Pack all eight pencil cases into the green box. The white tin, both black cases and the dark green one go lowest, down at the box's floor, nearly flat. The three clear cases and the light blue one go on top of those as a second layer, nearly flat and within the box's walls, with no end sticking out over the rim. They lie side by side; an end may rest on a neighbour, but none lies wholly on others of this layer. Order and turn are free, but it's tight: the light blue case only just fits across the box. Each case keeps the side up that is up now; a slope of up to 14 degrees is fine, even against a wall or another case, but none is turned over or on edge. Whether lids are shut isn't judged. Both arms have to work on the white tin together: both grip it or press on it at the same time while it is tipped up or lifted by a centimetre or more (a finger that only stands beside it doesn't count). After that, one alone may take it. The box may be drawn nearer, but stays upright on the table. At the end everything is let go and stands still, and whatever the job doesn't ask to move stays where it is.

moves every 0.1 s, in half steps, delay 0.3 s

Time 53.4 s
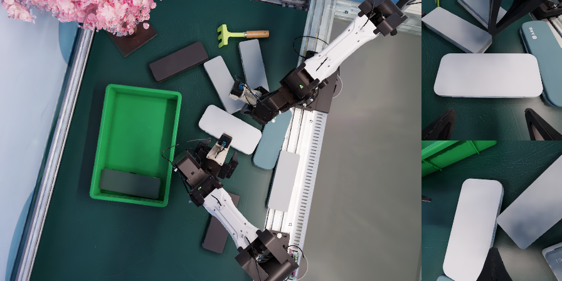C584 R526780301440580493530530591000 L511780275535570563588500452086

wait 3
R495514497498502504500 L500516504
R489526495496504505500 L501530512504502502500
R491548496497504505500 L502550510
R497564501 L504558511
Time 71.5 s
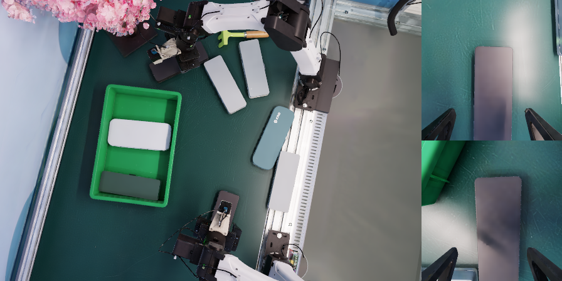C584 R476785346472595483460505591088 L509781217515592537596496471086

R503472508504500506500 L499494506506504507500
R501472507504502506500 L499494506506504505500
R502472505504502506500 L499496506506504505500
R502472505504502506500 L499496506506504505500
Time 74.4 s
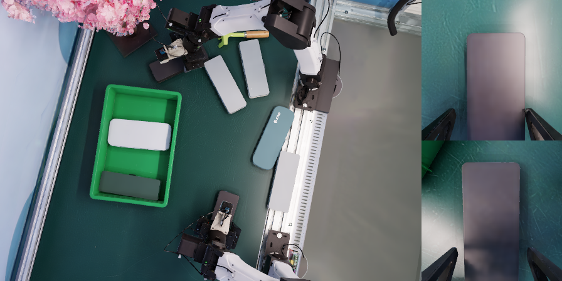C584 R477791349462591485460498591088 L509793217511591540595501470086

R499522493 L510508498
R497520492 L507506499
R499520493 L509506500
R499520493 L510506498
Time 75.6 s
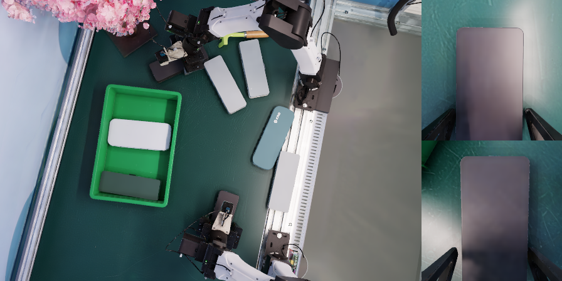C584 R477795348463591482459501591088 L510795216513591539596499471086

R500502500500500500469
R500502500500500500483
R500500500500500500490
R500482500500500500490
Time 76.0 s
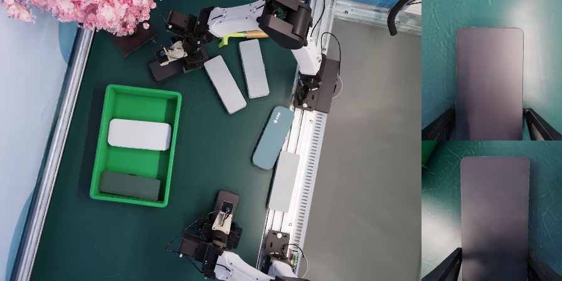C584 R476795348463591482459501591068 L510795216513591539596499471086

R499466502500500500490
R500438500
R498410499500502500490
R481384480501514503490
R464364459504524506490
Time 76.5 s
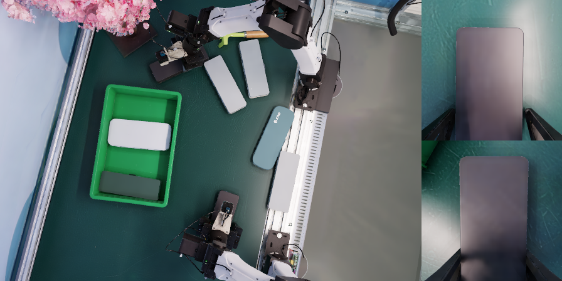C584 R477794348465592482459503591068 L510795216513591539596499471086

R452378441504530506490
R451404425503530503490
R457428427502534501490
R473450454503530499490
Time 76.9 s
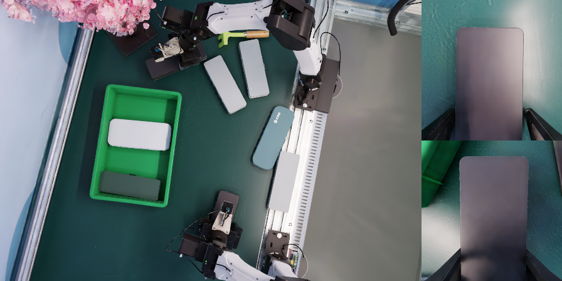C584 R472781344462591484465502594068 L510795216513591539596499471086

R466462458503532499490
R463476452503534497490
R452478438505534498490
R461480447504528500490
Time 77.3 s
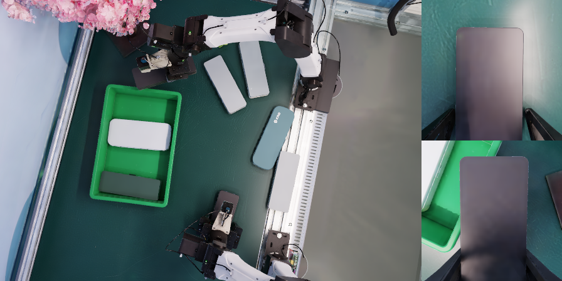C584 R466773332460591488475502597068 L510795216513591539596499471086

R460480448504530502490
R458482452504532502490
R452482447505534503490
R466484458505526503490
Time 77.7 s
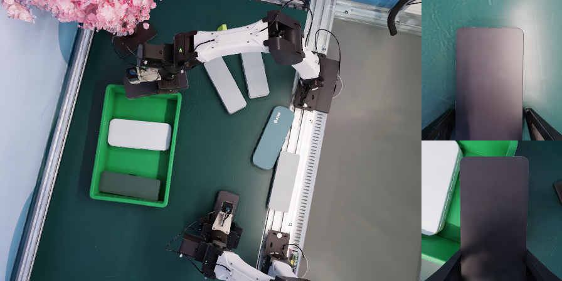C584 R460772321461592492485502599068 L510795216513591539596499471086

R474488461504524502490
R478490472504526502490
R471490473505524503490
R475490473505522503490
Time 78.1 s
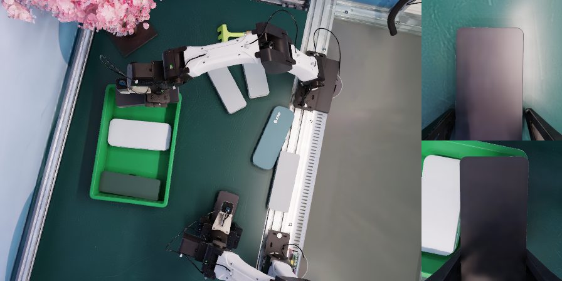C584 R454773313461592496495502600068 L510795216513591539596499471086

R484488477505516503490
R487490485507516503490
R489490491506516505490
R486492491506514505490
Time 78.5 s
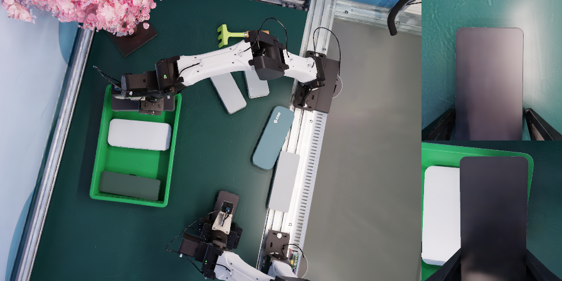C584 R450774309461592499504502600068 L510795216513591539596499471086

R486494487506514505490
R484494486506514505490
R484492486506512507490
R489488491506510507490
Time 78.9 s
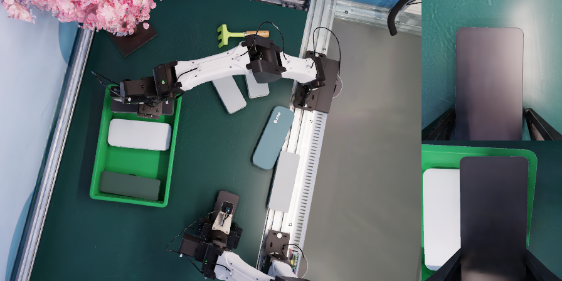C584 R449776308462592502509502600068 L510795216513591539596499471086

R489484495506508507490
R489480499506506507490
R489480499506506507490
R490482498506504507490
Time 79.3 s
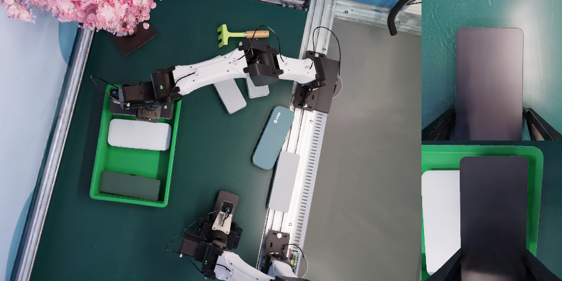C584 R449777306462593503512502599068 L510795216513591539596499471086

R490482498506504507490
R492484498506502505490
R495488497
R497496501
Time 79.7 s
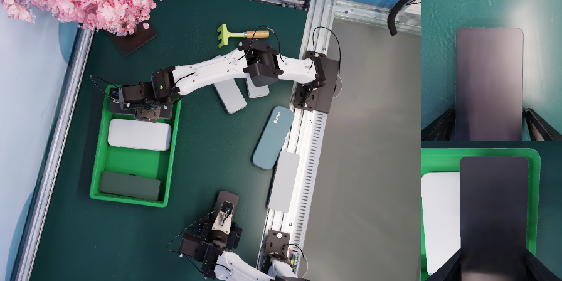C584 R448776306461592505514501599068 L510795216513591539596499471086

hold
R503506503
R502504501
hold
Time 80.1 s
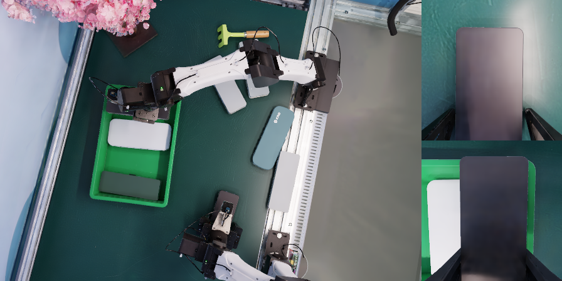C584 R447774306459591507514499599068 L510795216513591539596499471086

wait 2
R501512507514502498490
R500524513529502498490
R499538511537502497490
R500548504536500499490
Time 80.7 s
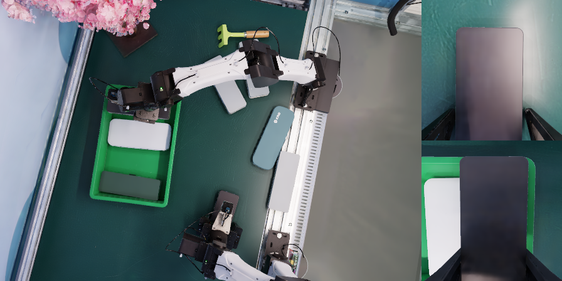C584 R447775306460591508514498599068 L510795216513591539596499471086

R498550504524500500490 L498500499500500500471
R496548505514500502490 L500502500500500500471
R496548509507500503490 L500500500500500500484
R496548509 L500500500498502499490
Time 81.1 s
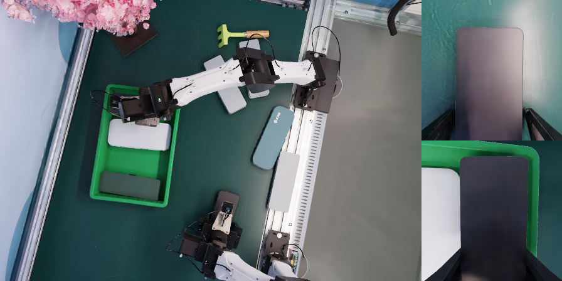C584 R448784306462590522514482597068 L510795216513591539596499471071

R497544507504500502490 L498484499498500499491
R496536505 L498466499497500501491
R496524505 L496442500497496501490
R498516504 L492420503499494502490
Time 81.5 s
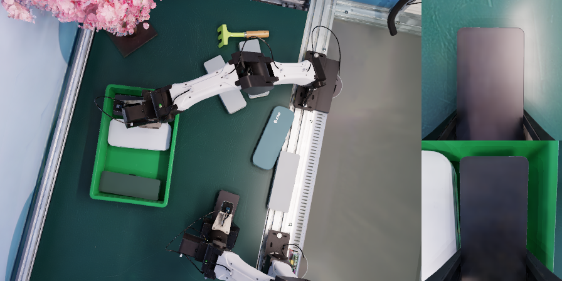C584 R448790307463590524515480597068 L510795217513591540596499471068

R498512504503498499514 L475418515501478503490
R500510504503498499507 L468430523500462500490
R501498503500498500500 L456448533500450496490
R500484500498496499500 L441456541500442496490
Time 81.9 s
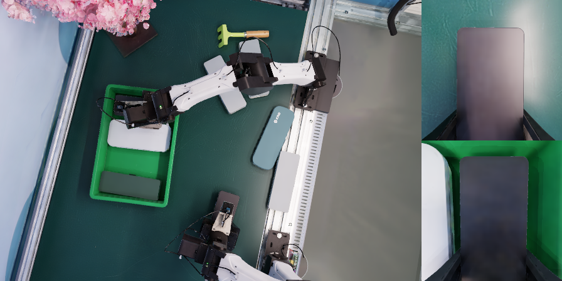C584 R448792307462589525515480597070 L508787217510591539596501473068

R501464498494496499500 L423458548500438500490
R501444494489494499500 L409462555501436503490
R501446494489494499500 L426474541501452503490
R503430493488496501500 L423474544503452503490
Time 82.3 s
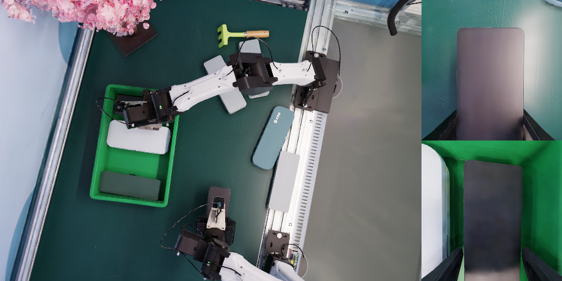C584 R448791307462589525515479597075 L504781222504592540600498495068

R508416493487498500500 L416472547502450505490
R507418494488500503500 L424472544504458506490
R528424506489514506500 L416470549505456509490
R556440517489528506500 L411470549505452509490
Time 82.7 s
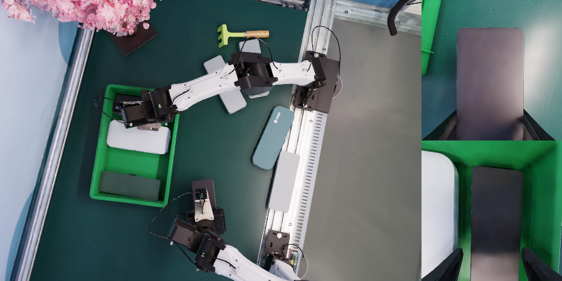C584 R448786305463590521512483598075 L494779229496593537598496519068

R560450519491528505500 L417472546505458509490
R563452525491534509500 L415470551504456511490
R566456528493538515500 L414470548505454509490
R569460527494536513500 L416470549505458509490
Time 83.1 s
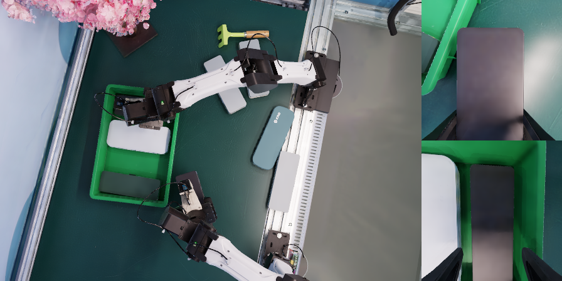C584 R455782307466592521521486597075 L485777235489593535593496537068

R568458525494536517500 L414470548504456511490
R564456523495536520500 L416472547504456511490
R571462524496536518500 L418472548504456511490
R572464525496538518506 L416476547505456509490
